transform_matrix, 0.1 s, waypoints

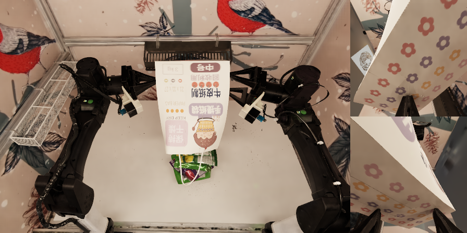R 358 -129 492, 26 96 6, -16 -2 99, 72. L 374 110 492, 15 -99 2, 18 0 -98, 3. Camera -120 22 909, 64 3 -77, 2 -100 -2
right matrix: -0.952 -0.162 0.260 0.358 0.266 -0.017 0.964 -0.129 -0.152 0.987 0.059 0.492; gripper: 0.072
left matrix: -0.972 0.184 0.145 0.374 -0.147 0.004 -0.989 0.110 -0.183 -0.983 0.024 0.492; gripper: 0.003

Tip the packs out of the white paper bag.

right matrix: -0.970 0.062 0.233 0.347 0.231 -0.039 0.972 -0.116 0.069 0.997 0.024 0.491
left matrix: -0.988 -0.073 0.138 0.365 -0.138 -0.002 -0.990 0.088 0.073 -0.997 -0.008 0.492
